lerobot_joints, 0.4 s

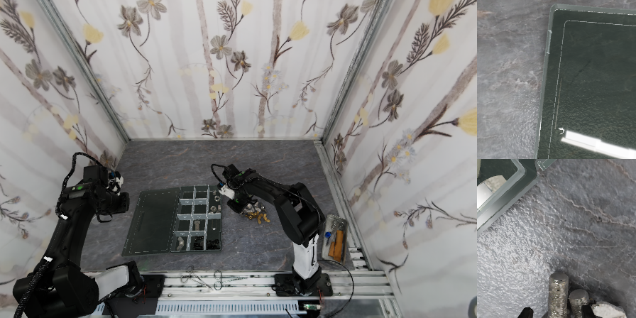R joints 37 108 76 -50 -3 -15, 291 -71 47, 6 11 -99, 79 -61 -2, 30. L joints 16 67 59 -64 3 5, 238 365 162, 32 5 -95, 16 -99 0, 20. Camera -130 -74 887, 64 0 -77, -1 -100 0
{"right_j1.pos": 36.8, "right_j2.pos": 108.5, "right_j3.pos": 75.8, "right_j4.pos": -50.1, "right_j5.pos": -3.5, "right_j6.pos": -15.2, "right_grip.pos": 32, "left_j1.pos": 16.2, "left_j2.pos": 66.8, "left_j3.pos": 59.3, "left_j4.pos": -63.6, "left_j5.pos": 3.1, "left_j6.pos": 4.7, "left_grip.pos": 22}

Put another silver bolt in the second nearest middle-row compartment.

{"right_j1.pos": 37.5, "right_j2.pos": 110.0, "right_j3.pos": 74.8, "right_j4.pos": -46.5, "right_j5.pos": -1.7, "right_j6.pos": -11.5, "right_grip.pos": 33, "left_j1.pos": 16.2, "left_j2.pos": 66.8, "left_j3.pos": 59.3, "left_j4.pos": -63.6, "left_j5.pos": 3.1, "left_j6.pos": 4.7, "left_grip.pos": 21}
